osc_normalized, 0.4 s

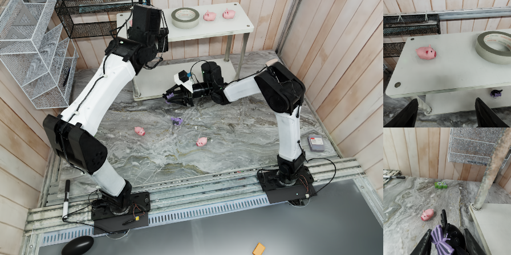R 353 82 154, 7 98 -17, 99 -5 11, 39. L 403 125 391, 92 -5 -39, -7 -100 -3, 69. Camera -285 108 831, 57 -10 -81, -17 -99 0

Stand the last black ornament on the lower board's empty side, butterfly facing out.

[0.560, 0.044, 0.081, 0.033, 0.047, -0.370, 0.42, -0.257, -0.041, -0.433, 0.079, -0.060, -0.657, -0.50]
